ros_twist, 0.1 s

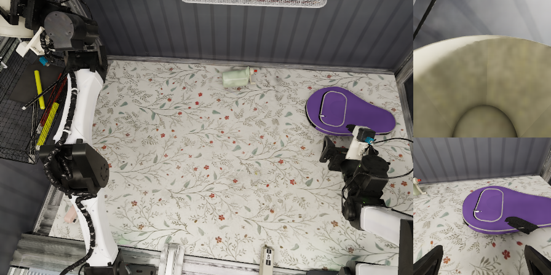R 376 -334 104, 94 -5 -34, -9 -99 -10, 94. L 537 482 488, 25 93 29, -73 -2 69, 89. Camera 5 3 873, 45 7 -89, 3 -100 -7

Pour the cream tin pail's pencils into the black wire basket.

right_twist: {linear: {x: 0.000, y: 0.000, z: 0.000}, angular: {x: 0.00, y: 0.00, z: 0.00}}
right_gripper: {position: 0.094}
left_twist: {linear: {x: 0.006, y: -0.003, z: -0.008}, angular: {x: 0.01, y: 0.01, z: -0.02}}
left_gripper: {position: 0.075}
